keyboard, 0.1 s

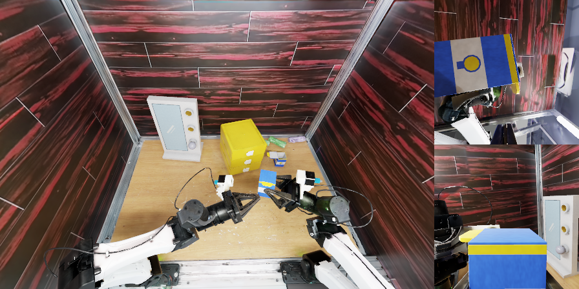R 174 521 284, -92 -24 32, 30 11 95, 49. L 118 504 229, 93 -25 28, -26 -96 0, 0. Camera 882, 1 75 66, 100 -1 0

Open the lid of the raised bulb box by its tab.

R> f1 x2
